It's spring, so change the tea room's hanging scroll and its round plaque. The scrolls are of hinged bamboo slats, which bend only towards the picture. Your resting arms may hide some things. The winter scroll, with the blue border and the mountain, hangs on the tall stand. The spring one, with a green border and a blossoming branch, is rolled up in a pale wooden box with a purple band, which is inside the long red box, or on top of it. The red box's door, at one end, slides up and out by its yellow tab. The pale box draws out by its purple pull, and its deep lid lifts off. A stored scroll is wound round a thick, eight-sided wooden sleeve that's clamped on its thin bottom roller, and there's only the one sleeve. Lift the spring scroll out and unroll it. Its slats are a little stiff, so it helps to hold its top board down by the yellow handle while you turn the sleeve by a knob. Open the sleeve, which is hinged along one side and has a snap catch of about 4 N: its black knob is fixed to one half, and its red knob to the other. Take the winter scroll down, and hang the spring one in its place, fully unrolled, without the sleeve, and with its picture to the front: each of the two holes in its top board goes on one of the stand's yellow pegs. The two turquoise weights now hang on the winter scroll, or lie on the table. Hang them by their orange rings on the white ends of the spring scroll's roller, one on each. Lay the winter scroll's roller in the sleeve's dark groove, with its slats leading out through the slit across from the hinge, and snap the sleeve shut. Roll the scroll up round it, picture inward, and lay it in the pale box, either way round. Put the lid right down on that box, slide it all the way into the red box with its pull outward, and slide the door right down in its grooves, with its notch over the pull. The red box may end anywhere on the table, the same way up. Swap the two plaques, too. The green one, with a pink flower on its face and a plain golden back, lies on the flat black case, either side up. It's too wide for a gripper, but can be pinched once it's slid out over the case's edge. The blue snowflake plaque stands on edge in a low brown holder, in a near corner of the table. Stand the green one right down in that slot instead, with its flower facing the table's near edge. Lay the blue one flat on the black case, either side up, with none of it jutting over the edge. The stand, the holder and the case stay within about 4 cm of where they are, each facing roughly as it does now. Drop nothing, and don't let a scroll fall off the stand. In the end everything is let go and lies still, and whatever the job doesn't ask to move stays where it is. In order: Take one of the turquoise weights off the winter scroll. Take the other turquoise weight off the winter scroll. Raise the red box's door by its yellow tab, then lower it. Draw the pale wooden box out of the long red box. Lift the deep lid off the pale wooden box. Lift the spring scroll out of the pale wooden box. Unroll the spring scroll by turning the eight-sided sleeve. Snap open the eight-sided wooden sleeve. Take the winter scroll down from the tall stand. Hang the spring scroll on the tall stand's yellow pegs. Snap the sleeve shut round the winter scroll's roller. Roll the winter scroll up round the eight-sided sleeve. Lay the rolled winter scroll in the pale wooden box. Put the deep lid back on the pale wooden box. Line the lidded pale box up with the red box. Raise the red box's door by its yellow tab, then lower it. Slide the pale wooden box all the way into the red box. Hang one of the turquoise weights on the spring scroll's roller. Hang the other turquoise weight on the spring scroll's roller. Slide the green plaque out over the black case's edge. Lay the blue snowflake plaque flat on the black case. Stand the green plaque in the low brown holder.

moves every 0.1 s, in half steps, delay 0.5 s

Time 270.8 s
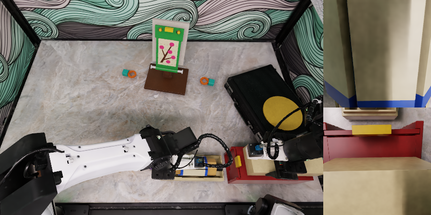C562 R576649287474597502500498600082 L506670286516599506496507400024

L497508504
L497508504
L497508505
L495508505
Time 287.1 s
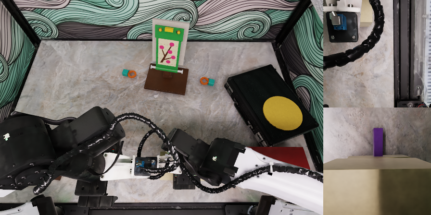C562 R510658284472595514501486599082 L475623271531595499497500400093

R505504507488496499490
R504504511486496497490
R505506513487496495490
R506512511491498496490
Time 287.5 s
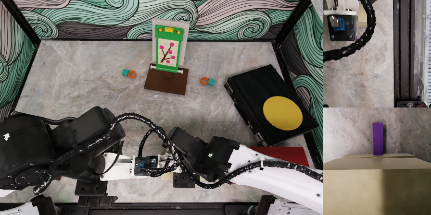C562 R511662284473596510501490599082 L475623271531595499497500400093

R505518507495498497490
R505518507
R507518508
R507518508
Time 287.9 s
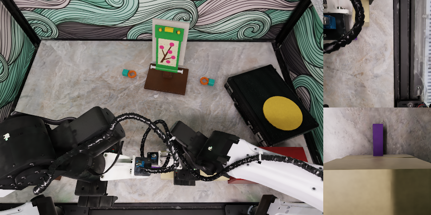C562 R511662285472596504501496600082 L475623271531595499497500400093

R507518508
R507518508
R507518508
R507518508
R507518508
R507518508
R507518508
R507518508
R507518508
R507518508
R505508505503498495490
R505498503508500493490
R500496500512500490490
R496492497517500487490
R498494498517502489490
R498496500512502492490
R501496506509504496490
R504496509507504497490
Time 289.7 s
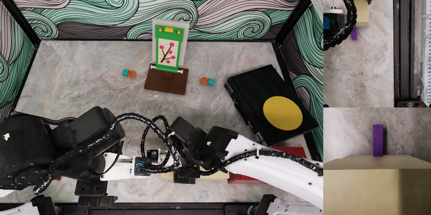C562 R511662285473596503500496600082 L475623271531595499497500400093

R506496509
R508496510
R510496512
R512496513
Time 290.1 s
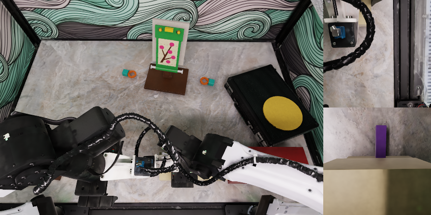C562 R510662284477597509499490600082 L475623271531595499497500400093

R510496512
R512496513
R512496513
R510496510
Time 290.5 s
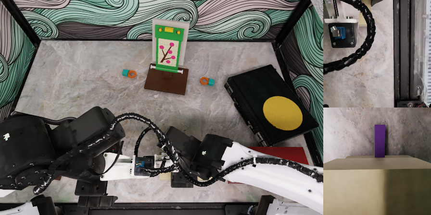C562 R510662284477597510500490599082 L475623271531595499497500400093

R511498508
R511498508504498503490
R512498509
R513498507503500505490
R509498506501500504490
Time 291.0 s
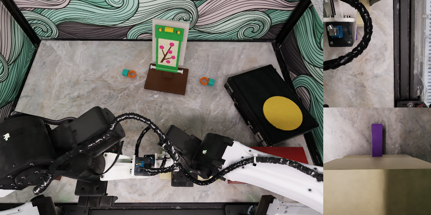C562 R511662285477597510500490599082 L475623271531595499497500400093

R507498504501498506490
R505498505499498504490
R507498506498498502490
R505498507496500501490
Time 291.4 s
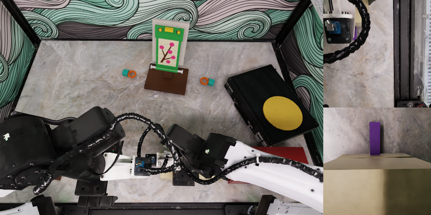C562 R511662286475596510500489599082 L475623271531595499497500400094

R505500507492498498490
R503502505492498498490
R501502506490498498490
R501502506490498498490
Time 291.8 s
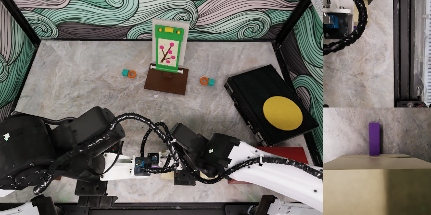C562 R512663286472596509501491600082 L475623271531595499497500400094

R500504508490498498490
R501506506495498497490
R501506504
R501506504
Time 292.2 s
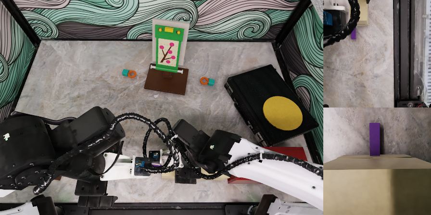C562 R512663287471596506501494600082 L475623271531595499497500400094

R501506504
R501506504
R503506505
R503506505
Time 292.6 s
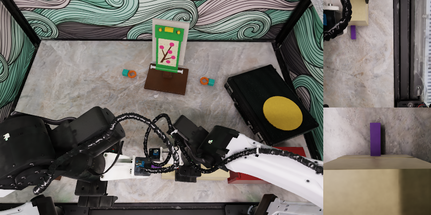C562 R512663287471596502501498600082 L475623271531595499497500400094

R501504504
R502504502
R502504502
R502502502
R502502502
R502502502
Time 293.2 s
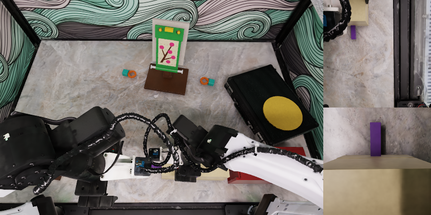C562 R512664287471596501501499600082 L475623271531595499497500400094

R502502502
R502502502
R504502503
R502502502
R502502502
R502502502500500498514
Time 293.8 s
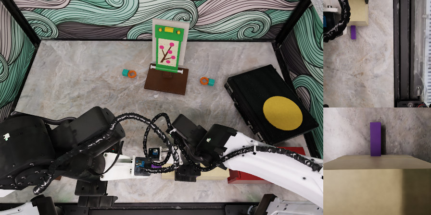C562 R512664287472596500500500600082 L475623271531595500497500400094

R504502503500500498513
R504502503500500498512
R496492497
R493488496498502508500
R493488494498502508500
R508464489498502508500
R524442483497502505500
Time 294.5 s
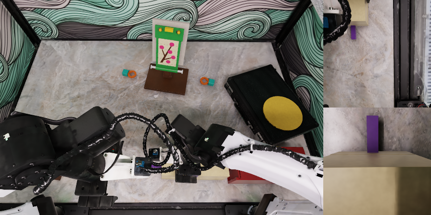C562 R513666288476597502499498600093 L475623271531595500497500400094

R530442482
R536444485494514499493
R537448491491526496493
R542454496491540496487
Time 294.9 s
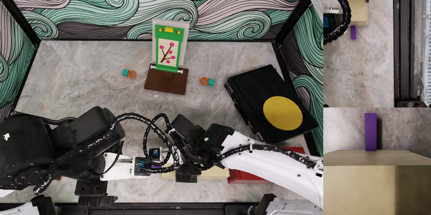C562 R513664288474597503499497600094 L475623271531595500497500400094

R546462497491550496491
R550472494489556494487
R552476495489558492491
R552476495489560492487
